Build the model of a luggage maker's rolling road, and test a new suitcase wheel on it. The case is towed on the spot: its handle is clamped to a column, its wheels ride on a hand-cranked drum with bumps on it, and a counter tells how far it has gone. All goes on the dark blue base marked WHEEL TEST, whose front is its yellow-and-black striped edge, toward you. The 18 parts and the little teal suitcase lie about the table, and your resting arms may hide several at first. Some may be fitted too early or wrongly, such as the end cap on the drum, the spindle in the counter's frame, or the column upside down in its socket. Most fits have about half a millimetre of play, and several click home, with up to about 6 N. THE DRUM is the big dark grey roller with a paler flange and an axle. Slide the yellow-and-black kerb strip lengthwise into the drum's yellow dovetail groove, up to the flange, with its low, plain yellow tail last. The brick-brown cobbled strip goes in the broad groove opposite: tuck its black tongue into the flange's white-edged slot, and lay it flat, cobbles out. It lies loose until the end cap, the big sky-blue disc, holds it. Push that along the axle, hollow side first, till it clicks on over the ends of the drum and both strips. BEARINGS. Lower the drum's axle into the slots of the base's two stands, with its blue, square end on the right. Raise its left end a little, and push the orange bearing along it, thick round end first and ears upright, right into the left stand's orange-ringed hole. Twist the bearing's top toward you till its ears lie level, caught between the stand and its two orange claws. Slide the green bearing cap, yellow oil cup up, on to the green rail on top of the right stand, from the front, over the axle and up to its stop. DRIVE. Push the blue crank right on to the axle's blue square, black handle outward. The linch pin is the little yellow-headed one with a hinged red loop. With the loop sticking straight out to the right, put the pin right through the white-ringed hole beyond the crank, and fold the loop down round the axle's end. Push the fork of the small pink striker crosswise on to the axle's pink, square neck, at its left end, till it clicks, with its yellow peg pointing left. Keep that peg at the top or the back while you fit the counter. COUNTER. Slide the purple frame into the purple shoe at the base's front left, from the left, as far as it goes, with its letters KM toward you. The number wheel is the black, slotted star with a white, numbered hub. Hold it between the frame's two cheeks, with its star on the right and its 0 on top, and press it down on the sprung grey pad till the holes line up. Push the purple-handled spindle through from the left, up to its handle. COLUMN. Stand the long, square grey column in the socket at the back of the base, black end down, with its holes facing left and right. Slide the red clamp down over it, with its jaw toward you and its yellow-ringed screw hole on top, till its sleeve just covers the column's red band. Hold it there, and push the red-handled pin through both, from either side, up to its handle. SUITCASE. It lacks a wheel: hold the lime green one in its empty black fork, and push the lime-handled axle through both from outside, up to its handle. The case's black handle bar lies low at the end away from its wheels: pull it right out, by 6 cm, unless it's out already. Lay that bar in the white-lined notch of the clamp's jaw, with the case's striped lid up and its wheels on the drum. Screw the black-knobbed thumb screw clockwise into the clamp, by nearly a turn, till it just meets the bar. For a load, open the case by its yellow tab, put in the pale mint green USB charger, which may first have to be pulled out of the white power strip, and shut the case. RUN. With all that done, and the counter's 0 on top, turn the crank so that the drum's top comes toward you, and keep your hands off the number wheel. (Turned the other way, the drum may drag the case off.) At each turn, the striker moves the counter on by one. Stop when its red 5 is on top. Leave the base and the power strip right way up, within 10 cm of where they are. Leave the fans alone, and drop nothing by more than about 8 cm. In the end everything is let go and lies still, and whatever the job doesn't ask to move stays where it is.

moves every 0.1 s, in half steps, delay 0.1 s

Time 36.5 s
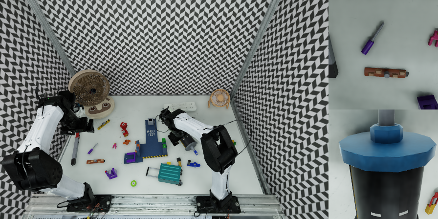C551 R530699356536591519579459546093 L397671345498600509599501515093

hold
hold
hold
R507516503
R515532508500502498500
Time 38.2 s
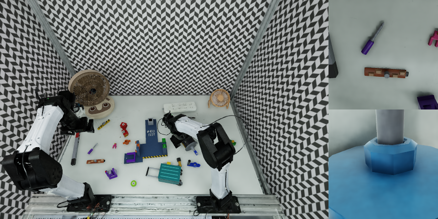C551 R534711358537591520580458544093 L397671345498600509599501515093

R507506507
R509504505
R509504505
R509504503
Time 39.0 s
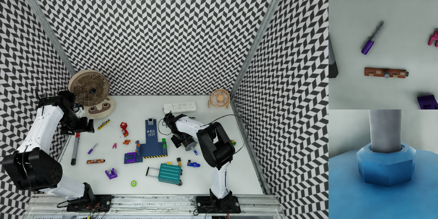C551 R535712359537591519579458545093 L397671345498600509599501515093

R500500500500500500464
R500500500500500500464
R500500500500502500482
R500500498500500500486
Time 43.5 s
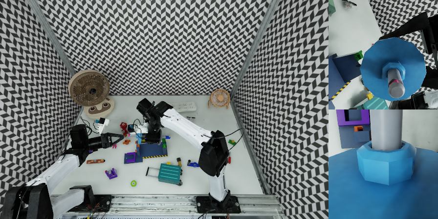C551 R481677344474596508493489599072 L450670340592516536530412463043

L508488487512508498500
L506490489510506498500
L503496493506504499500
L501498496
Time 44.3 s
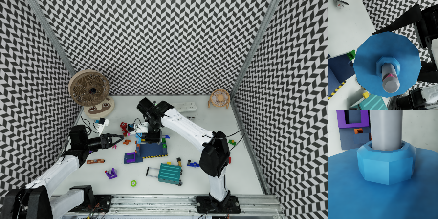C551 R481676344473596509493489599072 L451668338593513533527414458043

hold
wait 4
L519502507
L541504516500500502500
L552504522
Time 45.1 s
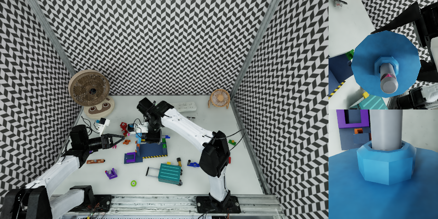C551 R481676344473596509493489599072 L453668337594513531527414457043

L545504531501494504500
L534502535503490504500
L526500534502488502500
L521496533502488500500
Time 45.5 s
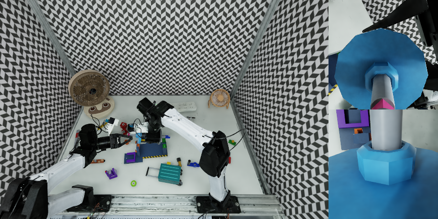C551 R481676344473596509493489599072 L461670338595515528527414456043

L517494532502488500500
L515492530502490500500
L508494527502492500500
L508492527502492500500
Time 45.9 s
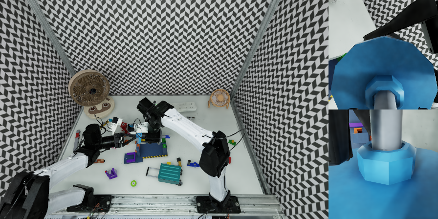C551 R481676344473596509493488599072 L465671340594516530528415456043

L510490527502492498500
L514488526504494497500
L510486525504494497500
L504484524504494497500
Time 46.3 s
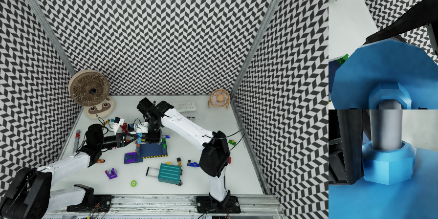C551 R481676344473596509493488599072 L467672341594516530529414457043

L499482522504492497500
L499484520504494499500
L499486518504494499500
L501486518504494499500
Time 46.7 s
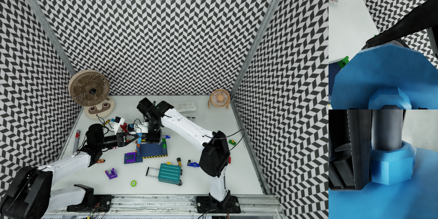C551 R481676344473596509493489599072 L467671341594516531529414457043

L500490514
L500494510
L499498506
hold
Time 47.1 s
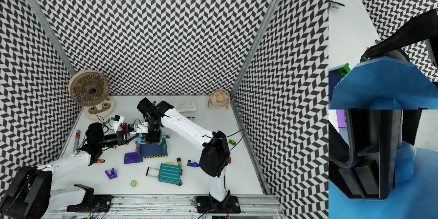C551 R481676344473596509493489599072 L467670343593515533530415456043

hold
hold
L500500500500500500470
L500500500500500500470
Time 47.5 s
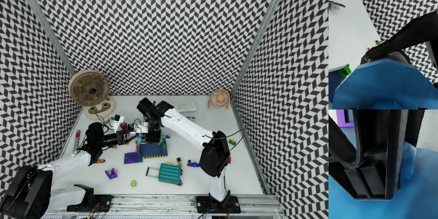C551 R481676344473596509493489599072 L467670343593515533530415457036

L500500500500500500484
L500500500500502500487
L500500500500502500487
L500500498500502500487
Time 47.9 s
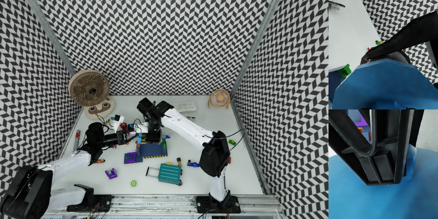C551 R481676344473596509493488599072 L467670344593515533530415457027

R523512503496504490490 L493494505502498498490
R545526505495508481490 L486490512506494497490
R561532505492510475490 L482484515508492497490
R571540501489510469490 L478478518512490496490
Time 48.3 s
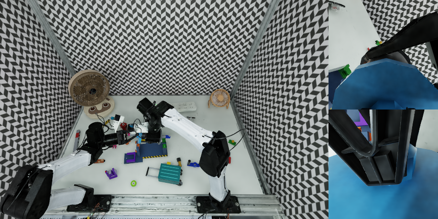C551 R481676344473596510493488599072 L467670344593516533530415457027

R571536499489510469490 L480478515512492496490
R570536497489510469490 L482478513512492498490
R558530495490508475490 L481480507510496498490
R548524495491506479490 L481484505508496499490
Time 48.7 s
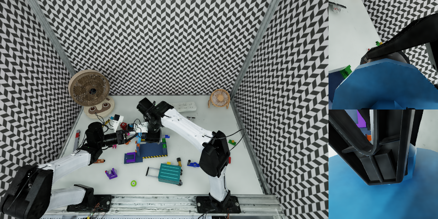C551 R481676345472595510493487599072 L466670344593515534530414458027

R540520494493504483490 L480486501508498499490
R538518494493504483490 L482486501506498499490
R534514495494504485490 L482488499
R529512493494504487490 L482490499504498499490
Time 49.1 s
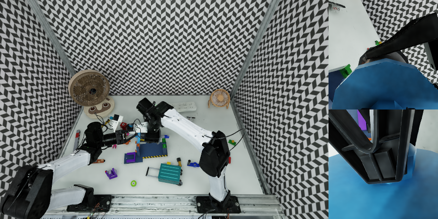C551 R480676345471595510493487599072 L465670344593515533529415457027

R525510494494502489490 L483490497
R521508495496502490490 L483492497502500500490
R522508497496502490490 L485492496
R522506497496502490490 L487494496
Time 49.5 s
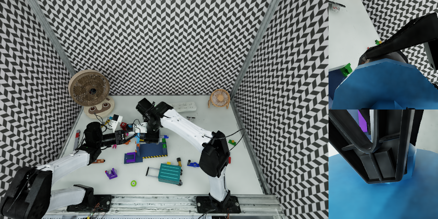C551 R479676344471595510493487599072 L465670344593515533529415457027

R522504497497502492490 L490494498
R522504497497502492490 L490494498
R522506497497502492490 L490494498
R522506497496500490490 L490494498
R524506496495500491490 L490494498
R522506497496502490490 L491494497
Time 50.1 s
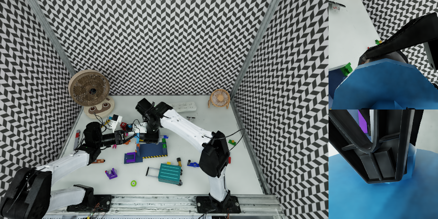C551 R479676344470595510493487599072 L464670343593515533529415457026

R522506499496502490490 L493496497
R524506498496502490490 L494496499
R524506498496502490490 L494496499
R539520502496506484490 L491490507506496501490
R553534504492510477490 L488484516511490504490
R576546504489512467490 L483476521515488504490
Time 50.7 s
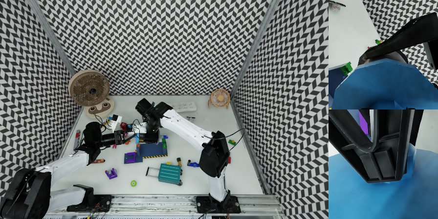C551 R478676344470595510493487599072 L464670343593516533530415457026

R602556504487516457490 L476466528519484503490
R600554505487516455490 L476466526518486501490
R591550500488512459490 L483466523518490501490
R562532494491508469490 L489472508514498500490
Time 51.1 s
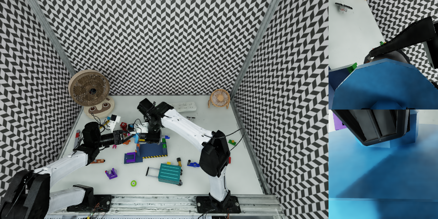C551 R481678345472595509494489599072 L462670344592517536532415459026

R545524493494506477490 L488480498510502500490
R536518494495504481490 L489486492506506501490
R525512494498504484490 L493486493506504501490
R517508495498502488490 L499486496506504501490
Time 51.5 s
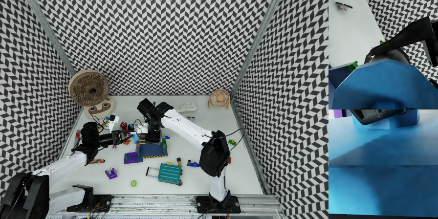C551 R481678344472596509494489599072 L461670343592518535532415458026

R510504498499502494490 L502486498508504501490
R504500499501502496490 L502486500508504499490
R498498500502500498490 L502486500508502499490
R494496501502500500490 L502486500508502499490
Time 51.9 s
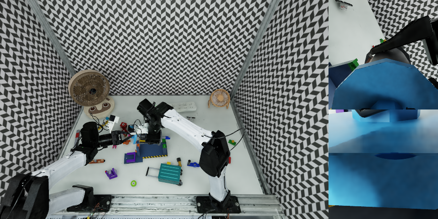C551 R481678344473596508493489599072 L461670343592518534532415458026

R492492503502500502490 L502486500508502499490
R490492502 L502486500508502499490
R488490502503500504490 L504488499506502499490
R488492502 L504488499506502499490
R490492502 L504490499
R492494499 L504490499
R492494501 L504490499
R492494501 L504492499
R492494501 L502492502
R492494501 L500492502
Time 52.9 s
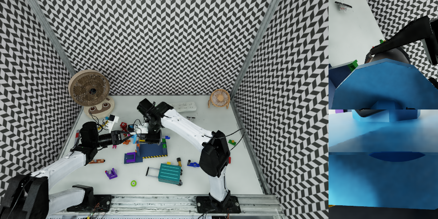C551 R481678344473596509493489599072 L460669343592518535532416457026

R492498499 L500494500
R494500499
R493502497
R493502497
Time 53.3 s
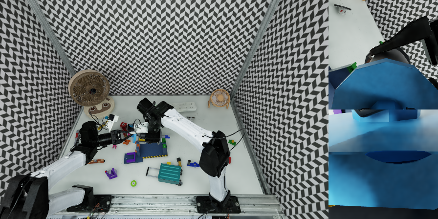C551 R481677344472596510494488599072 L460669343592517535532416456026

R494502499
R496502499
R496502499
R496502499
R496502499
R498502500 L496500499
R498500500 L490500500
R500500500 L484500500
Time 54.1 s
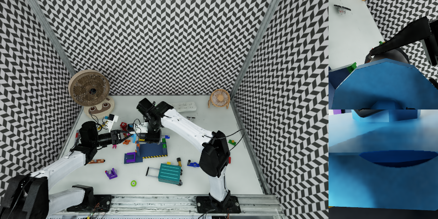C551 R481677344472596510494488599072 L460668343592517535532416456026

L490502500
R506502499 L488502498
R510504500 L486502498
R512504500 L486502498
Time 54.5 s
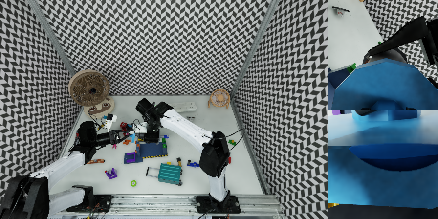C551 R479676344470595511494487599072 L459667343593516534531417453026

R514504500 L484502499494498501490
R516506501499502494490 L482504499494498501490
R516506501499502494490 L482504499494496501490
R516506501499502492490 L478502501494496499490
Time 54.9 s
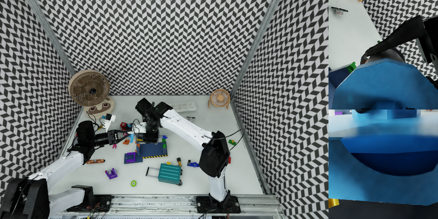C551 R478676344468594510493487599072 L457667343593515534531418452026

R518506499499502492490 L476502502492496499490
R520506501499504492490 L476502504492496499490
R522508501499504492490 L474502504492496499490
R526508500496504490490 L472502502492496499490
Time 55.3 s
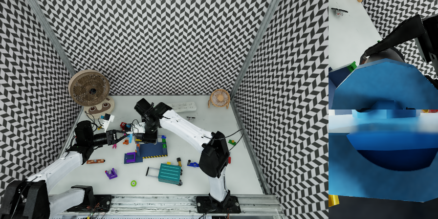C551 R476675344467594511493486599072 L456666342593515534531419451026

R528510500496504488490 L474502502490496498490
R532510499496504488490 L472502500490496498490
R536512500496504486490 L470502501490496498490
R538514500496504484490 L472504500490496498490
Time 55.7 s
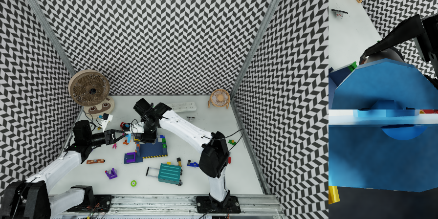C551 R474675344464593512493485599072 L454665342593515533531420449026

R544516499495504483490 L472504500488496498490
R548518499493504481490 L470504501488496498490
R551518500495506481490 L470504501488494498490
R500500500500500500490 L500500500500500500490
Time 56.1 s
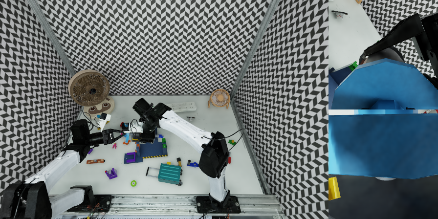C551 R472674344461592512492484598072 L452664342593515533531420448026

R500500500500500500490 L500500500
R504502501
R504502501 L496502503
R504502501
L498502502498498502490
R502500502 L498504502497496507490
L498504502497496509490
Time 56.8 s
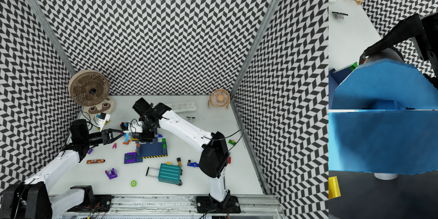C551 R472673344461591512492484598072 L452664342593515533531421447026

L499504504495494509490
R504506499 L498510502493496507490
R506508497 L498514502491496505490
R504508497 L498514502490496504490
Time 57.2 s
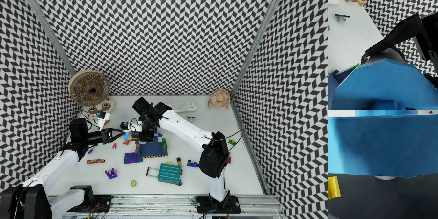C551 R472672344460591513493483598072 L452663342592516534534423446026

R506508497 L498514502490496504490
R504508499 L498512502492496503490
R502506500 L498512502492496503490
R502506500 L498512502494496503490
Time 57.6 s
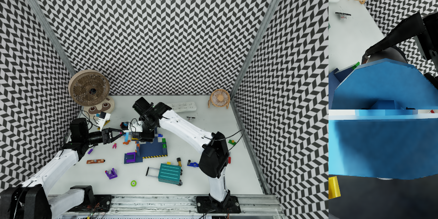C551 R472672344461591512493484598072 L452663342592518534534423447026

R502506500 L496510503494496501490
R500504500 L496508503
L498508502
L500506500
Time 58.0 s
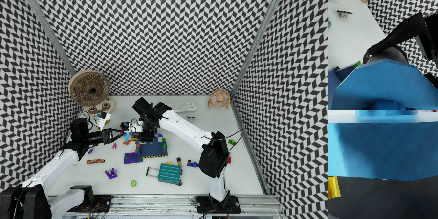C551 R472673344461591512493484598072 L452664342592519534535422448026

L500504500
L498504500
L500504500
L500504500
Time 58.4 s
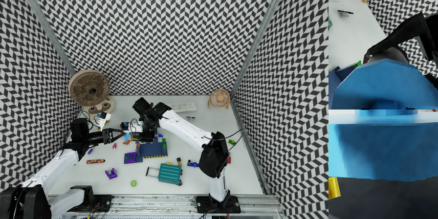C551 R472673344461591512493484598072 L452664342592519535535422449026

L500504500
L500504500
L500504500
hold
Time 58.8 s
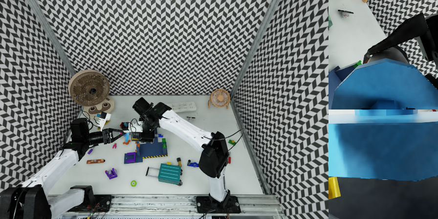C551 R472673344462592512493484598072 L452664342592519535536421449026

hold
hold
hold
R504502501 L498500500
R510506502500502498490 L496498503
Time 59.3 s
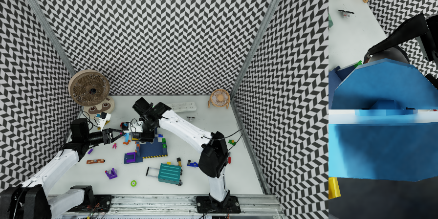C551 R472673344462592512493484598072 L452664342592519535536421449026

R515508504499504494490 L496496503502500498490
R521508503499504492490 L494490503
R525510504498506490490 L492488503503498495490
R527512504498506488490 L493486505503498495490
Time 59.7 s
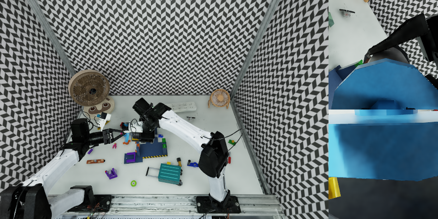C551 R472674344462592512493484599072 L452665343592519535536421450026

R533514505496506486490 L489484506506498497490
R535518505496506484490 L487480506508498497490
R535518503496506484490 L486480504508498499490
R533518503496506484490 L484480502508498499490
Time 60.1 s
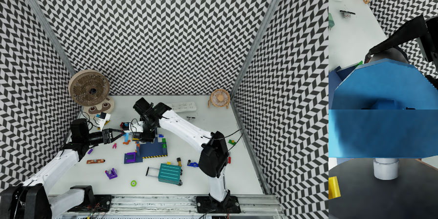C551 R473674345462592512493484599072 L451665343592519536535420451026

R533518501496506484490 L482480503508500499490
R530516499496506486490 L482480501506500499490
R524512498496504488490 L482478499506502499490
R522510499498504490490 L482476499506502499490
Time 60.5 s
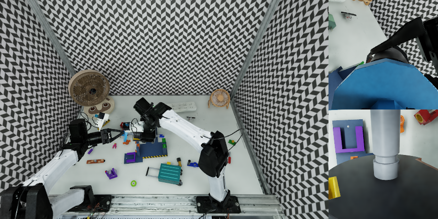C551 R473675345463592511494485599072 L450665343591518536535420451026

R524510500498504490490 L478474499
R531514503498506486490 L478474501506500501490
R535518503498506484490 L480474503506498501490
R541520504497506482490 L480474503506498501490
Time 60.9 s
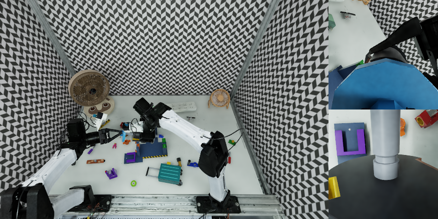C551 R473675344462592511494486599072 L448664343592518536535421450026

R539518502497506482490 L480476503506498499490
R535516501498506484490 L478478503
R530514499498504486490 L484478500
R498496498502498500490 L495482493502504500490
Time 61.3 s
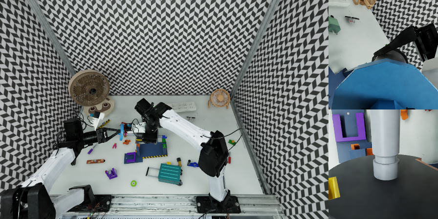C551 R478678344471595509495489599072 L445662344590518539537422449026

R475472508508496513490 L498492486496508499490
R463462512511496521490 L496494484493506497490
R461458512511496521490 L496498484491506495490
R457456513514496522490 L495502483487506496490
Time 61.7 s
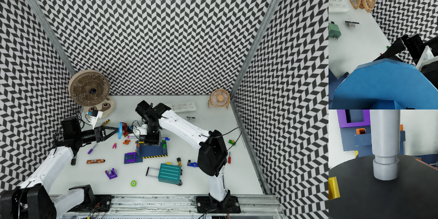C551 R480680343475597507495491600072 L444660344590517539538425446026

R453452511514494524490 L491500483487508496490
R453452511514494524490 L492500485489506496490
R449448512514494526490 L491502481487506494490
R445444511514494528490 L492502477487508492490
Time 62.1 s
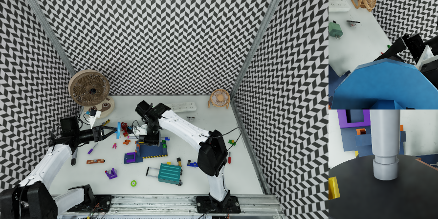C551 R480680343475597507495491599072 L442660344590518539538425447026

R443444511515494530490 L493498479487508492490
R445444513515494530490 L493496481489506492490
R449446512514494528490 L493496479489506492490
R451446512512494526490 L493494479489506492490
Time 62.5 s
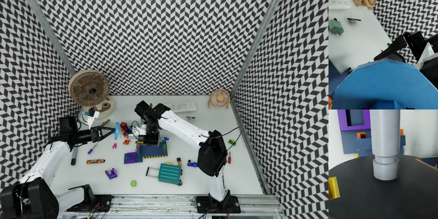C551 R479680343474596508494491599072 L440660343591519538538424447026

R453446511512494526490 L495494483489506492490
R453446511512494526490 L501496482489506492490
R457452511512496524490 L505496481489506492490
R467460509511496519490 L505496483488504490490
